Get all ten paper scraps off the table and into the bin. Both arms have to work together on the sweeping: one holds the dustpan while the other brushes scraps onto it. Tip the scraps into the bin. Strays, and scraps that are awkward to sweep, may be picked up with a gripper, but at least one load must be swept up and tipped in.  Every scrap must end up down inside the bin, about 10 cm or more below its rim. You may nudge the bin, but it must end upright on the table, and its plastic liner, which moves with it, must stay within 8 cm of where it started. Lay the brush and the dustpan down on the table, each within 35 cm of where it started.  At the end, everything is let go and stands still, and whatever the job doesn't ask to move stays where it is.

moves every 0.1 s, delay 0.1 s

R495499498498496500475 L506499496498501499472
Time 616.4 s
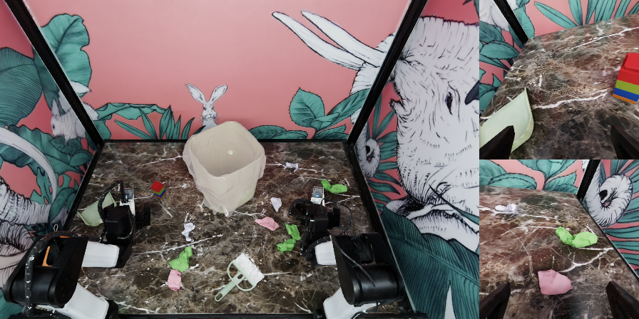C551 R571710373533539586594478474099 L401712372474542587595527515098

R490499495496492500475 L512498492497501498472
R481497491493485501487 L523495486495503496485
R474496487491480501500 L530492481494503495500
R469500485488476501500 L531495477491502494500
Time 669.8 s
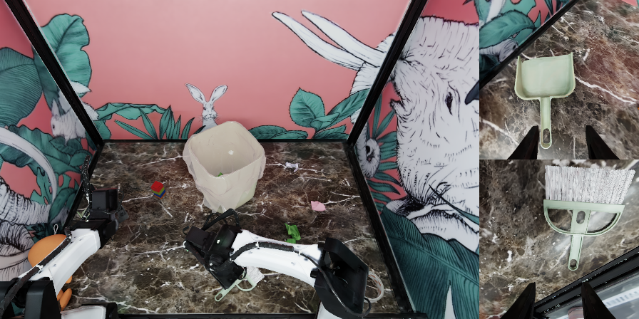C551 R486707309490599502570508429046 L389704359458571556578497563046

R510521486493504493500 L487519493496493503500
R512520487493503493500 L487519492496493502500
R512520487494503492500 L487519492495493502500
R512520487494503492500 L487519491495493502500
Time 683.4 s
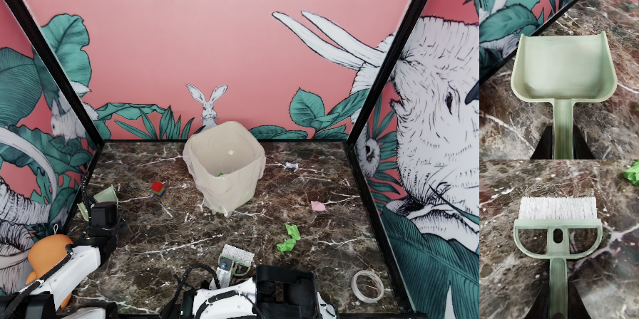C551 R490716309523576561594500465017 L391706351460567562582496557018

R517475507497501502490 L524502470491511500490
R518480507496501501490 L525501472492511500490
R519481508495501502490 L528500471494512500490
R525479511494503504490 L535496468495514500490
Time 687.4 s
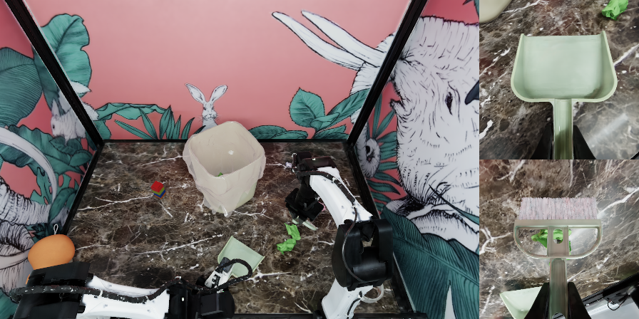C551 R547699350493599490574498432018 L490717307536574557582504443018

R504497513498500504490 L538498494500510496490
R502496510499499503490 L533495495500509496490
R500493508 L525493496500507495490
R500495507500499503490 L521494497499505496490
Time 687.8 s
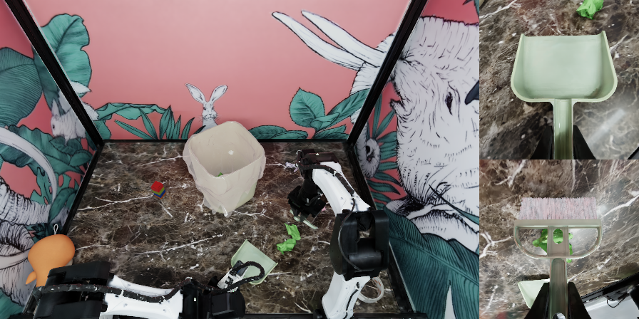C551 R548701353490598486573498432018 L498719306541574553577503436018

R500496507499499503490 L518497499499504497490
R500498507499500504490 L518499499498503498490
R500498506499500504490 L516499499498503498490
R499497506499499504490 L516498501498502498490
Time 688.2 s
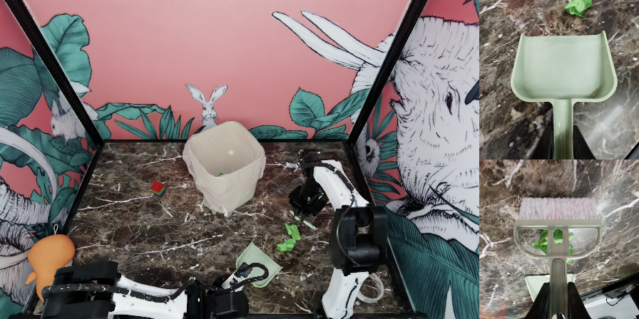C551 R549702353487598483573498432018 L500721305542575551575503434018

R499498506499499503490 L516498501498502498490
R499499506499499503490 L514499501
R498499505 L511498500
R498500505 L507498499
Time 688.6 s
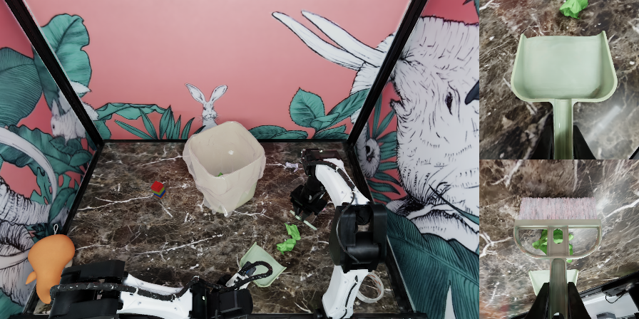C551 R549702354485597481573498432017 L503721306543575550574502433018

R497500504 L506498499
R497500504 L505497499
R497500504 L505497499
R497500504 L504498499
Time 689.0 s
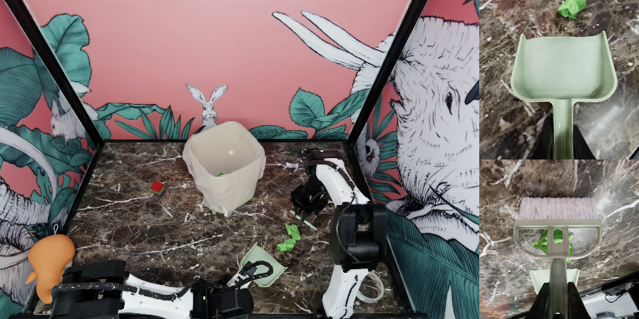C551 R549702354484597481573498432017 L503722306544575549574501433018

R497500504 L503498500
R498500503 L502498500
R498500502
R499500502
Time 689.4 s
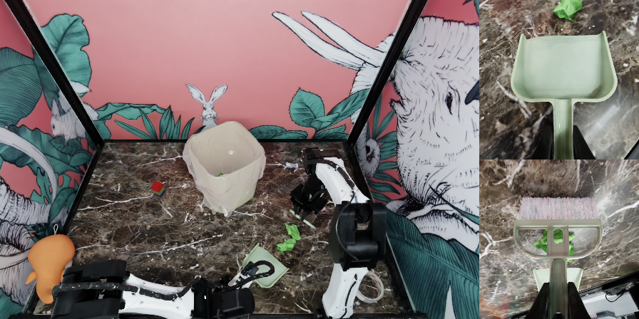C551 R549702354484597481573499432017 L504721305544575548573501432018

R499500502
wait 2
R496500497 L500500501
R492500492 L501501501
R486500483500500500490
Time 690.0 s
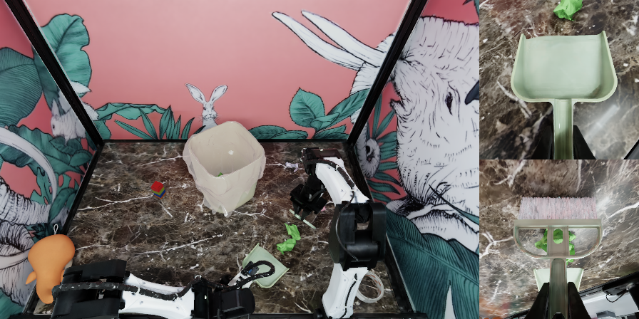C551 R549702354483597481573499432017 L504721305544576548573501432018

R479499473498500501490
R474497464496501503490
R471494460494502504490
R470492459493503505490
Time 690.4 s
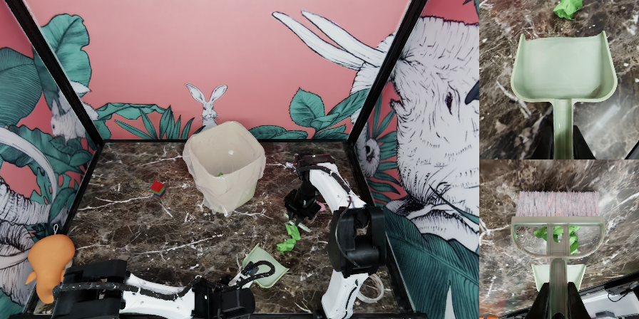C551 R543703349482596480575500434018 L504721305544576548573501432018

R470491460493503505490
R471491460494504505490
R471491459494504505490
R471490460494504504490
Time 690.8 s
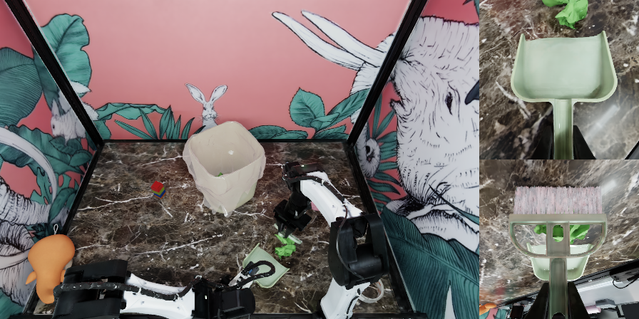C551 R533703338477594474576500435018 L505722305544576548573501432018

R472490463495504504490
R481491473496505502490
R485491477498505501490
R487492480499505500490
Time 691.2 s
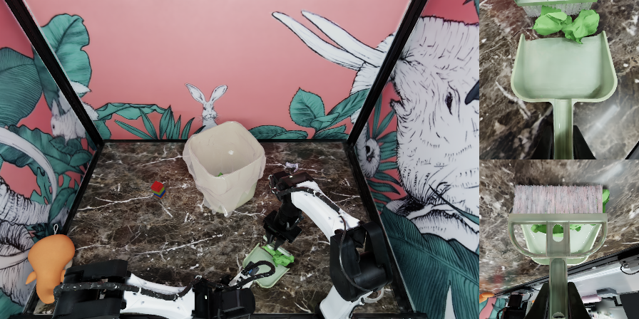C551 R524702329473591469576500435017 L505722305544575548573501432018

R487492479500503500490
R491492482499503500490
R494493485500503500490
R496494486500504499490
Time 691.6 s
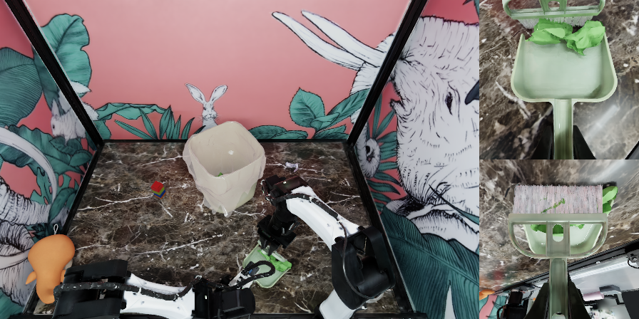C551 R519701325472591468575500434017 L505722305544576548573501432018

R496494486500503499490
R496493486
R496493487
R497494487
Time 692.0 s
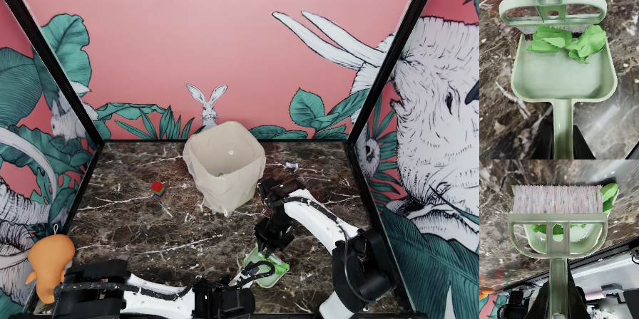C551 R517701322472591468575500434017 L505722305544576548573501432018

R497494487
R499494490
R501494492
R503494493
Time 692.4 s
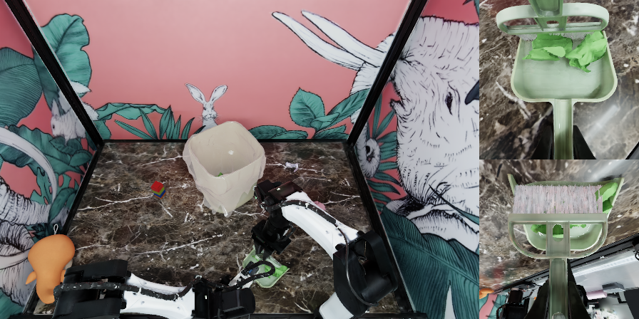C551 R515701321472591468575499433017 L505722306544575548573501432018

R504494493
R504494493
R503495494
R503497495
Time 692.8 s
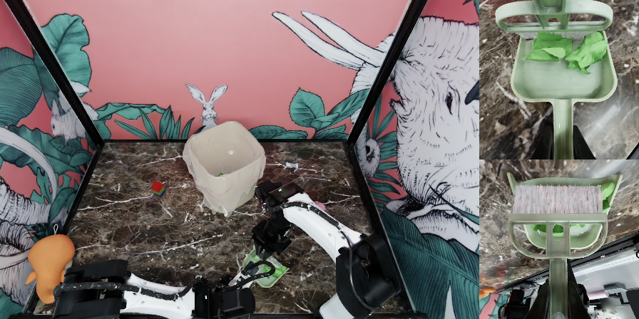C551 R515700320471591470574501432017 L505721306544575549573501432018

R503500496
R503501497
R502500498
hold
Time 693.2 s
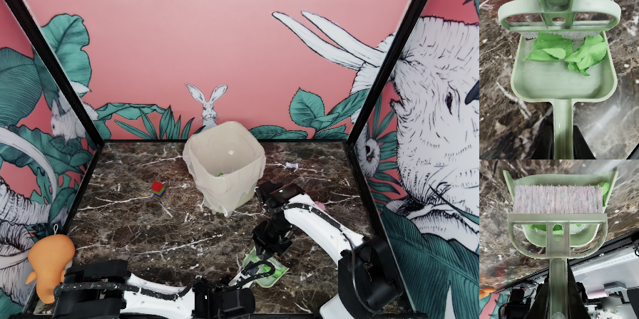C551 R516699319472591469573500432017 L505721306544575549573501432018

hold
hold
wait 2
R502498503504500497490
R504496505507500494490
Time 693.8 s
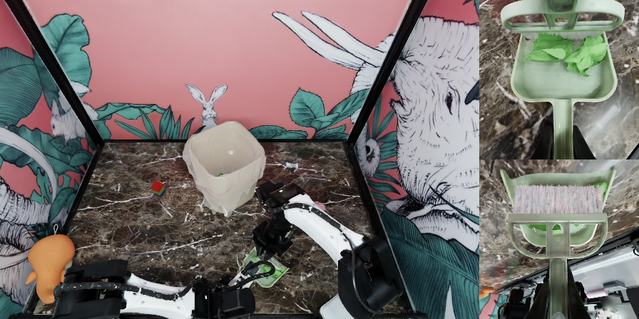C551 R516699319472591469573499432017 L505721306544575549573501432018

R508492510512500489490
R512489516516501486490
R521488527516503486490 L500500499502500499490
R529489535514505487490 L500499499504500497490
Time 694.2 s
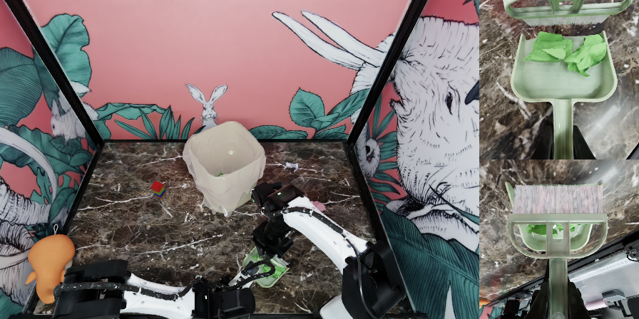C551 R518697320483596479574498433017 L505721306544575549573501432018

R531491536510506489490 L499499499505500496490
R535494538508506490490 L497500503507501494490
R535496537505505491490 L498497504509503493490
R536499538504504491490 L500494507510504491490
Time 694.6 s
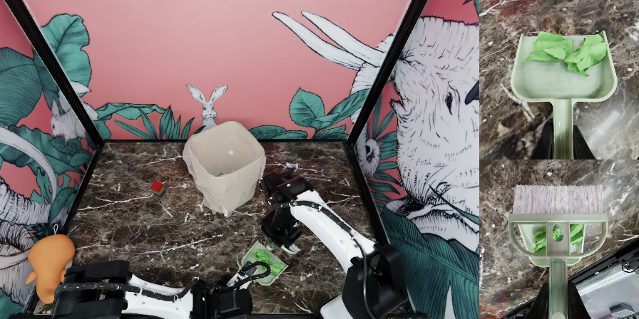C551 R526695329489599487568498427017 L504722307546571552574501433018

R537499538504504492490 L504489519508508492490
R537498538504504493490 L506485530505510494490
R538498537504504493490 L508483538502513495490
R538498538504504494490 L509483535501516496490
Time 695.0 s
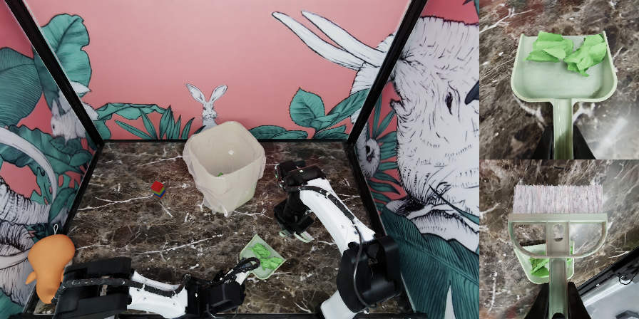C551 R537694339494599490562496422017 L502723315550566555572503431018

R537499538503504494490 L511484529500520497490
R537500538503504495490 L513484526500522497490
R537501539503504496490 L516484527499522496490
R537502539503505497490 L520483529500522495490
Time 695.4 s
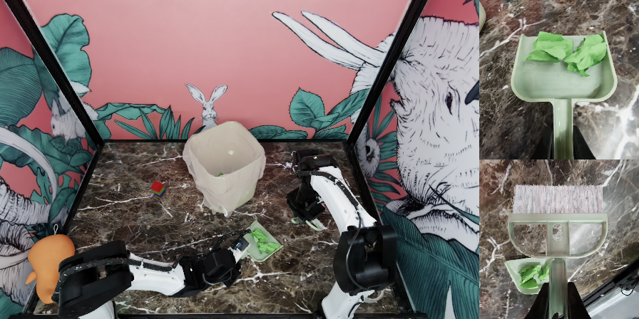C551 R548694349497600492556495417017 L500722329554568550566503425018

R536502540503505497490 L521486529500523496490
R535504541503505498490 L518496526499523498490
R534507540503505498490 L516502524498522500490
R534509540503505499490 L515504522497522501490
